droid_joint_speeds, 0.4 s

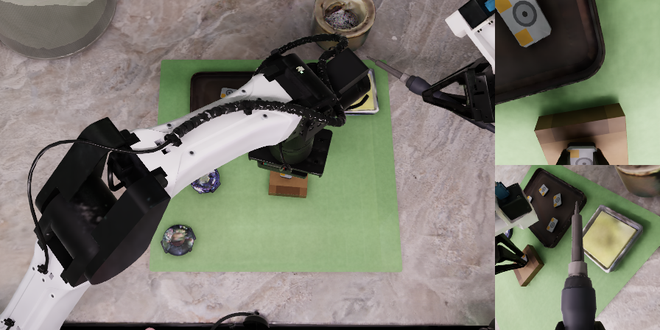R joints -11 105 72 -55 -51 -43, 349 -240 124, 17 76 -63, 60 -58 -54, 18. L joints -50 132 106 -64 1 -36, 277 -47 33, 0 -2 -100, -26 -97 2, 17. Camera 0 5 859, 32 1 -95, 0 -100 -1

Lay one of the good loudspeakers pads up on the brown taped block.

[0.00, 0.00, 0.00, 0.00, 0.00, 0.00, 1.00, 0.01, -0.01, -0.01, 0.02, 0.01, 0.01, 0.89]
